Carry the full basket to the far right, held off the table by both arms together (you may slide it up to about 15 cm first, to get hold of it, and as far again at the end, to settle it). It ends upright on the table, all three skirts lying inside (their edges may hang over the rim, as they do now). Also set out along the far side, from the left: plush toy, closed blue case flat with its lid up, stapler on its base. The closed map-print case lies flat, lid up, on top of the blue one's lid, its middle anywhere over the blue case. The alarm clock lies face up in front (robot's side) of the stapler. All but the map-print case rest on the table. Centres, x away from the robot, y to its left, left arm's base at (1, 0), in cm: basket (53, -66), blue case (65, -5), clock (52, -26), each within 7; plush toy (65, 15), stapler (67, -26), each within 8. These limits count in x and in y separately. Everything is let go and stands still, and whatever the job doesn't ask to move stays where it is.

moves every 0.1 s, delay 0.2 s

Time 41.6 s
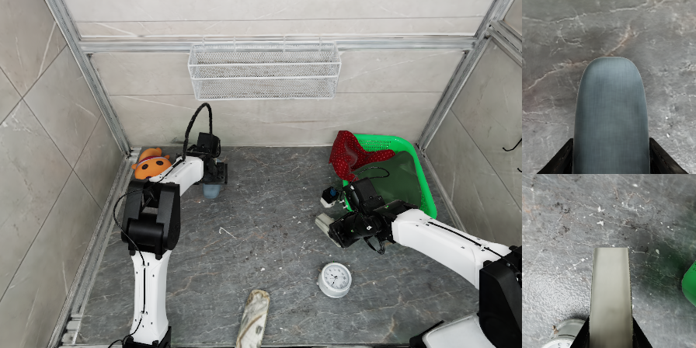C550 R551691363475590537584501555029 L456700423499586551600501500062

R467486562510504504490 L496519528501507499490
R472486555510503504490 L504521517501505499490
R474487552509503504490 L507520514502504499490
R470491562508504504490 L508513513504503499490
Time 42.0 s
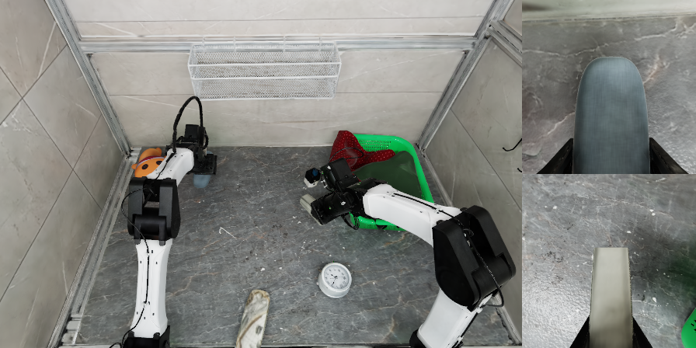C550 R542693380476589540586500552029 L450707432501587550600501495062

R465495572508504504490 L507506515506502498490
R463500579508505503490 L507499515506502498490
R464505578506505503490 L507499513505502498490
R469506570505504502490 L506498511504502499490
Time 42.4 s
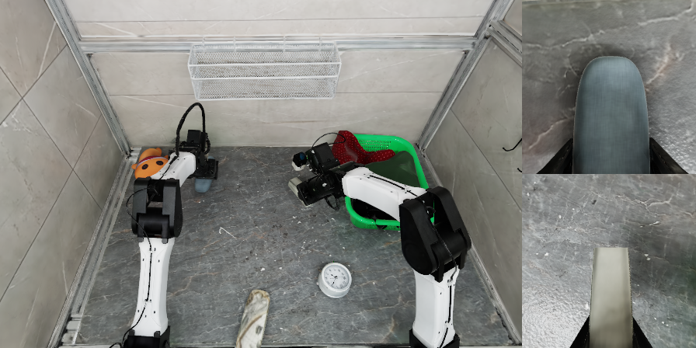C550 R530696404475586545588500548029 L451711433502587549600501494062

R473507563505504502490 L506498509504502499490
R481510545504503501490 L506498509504502499490
R487513533504502501490 L506498509504501499490
R493515520503502501490 L506498508504501499490
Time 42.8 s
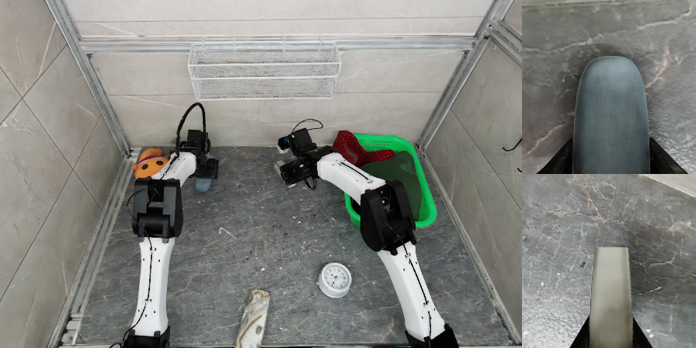C550 R521703423475584548589500546029 L451712433502587550600501493062

R494513516503501501490 L504497506503501499490
R495507514504501501490 L502497504
R494501515506501502490 L501498502
R496495512506501502490 L501498501
